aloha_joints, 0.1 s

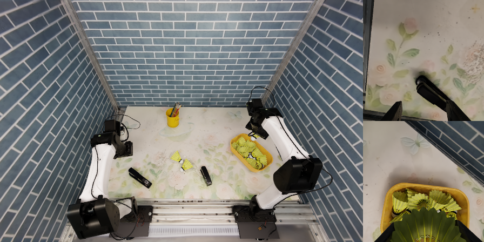R joints 4 94 92 -70 30 47, 356 -366 225, 28 -48 -83, -76 -64 11, 63. L joints 10 70 67 -69 0 0, 247 348 189, 30 5 -95, 17 -99 0, 52. Camera -122 62 883, 64 0 -77, 0 -100 0
[0.168, 1.224, 1.167, -1.206, 0.001, 0.007, 0.57, 0.066, 1.643, 1.600, -1.225, 0.519, 0.820, 0.69]

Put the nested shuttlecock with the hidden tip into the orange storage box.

[0.168, 1.224, 1.167, -1.206, 0.001, 0.007, 0.57, 0.021, 1.595, 1.292, -0.832, 0.591, 0.868, 0.25]
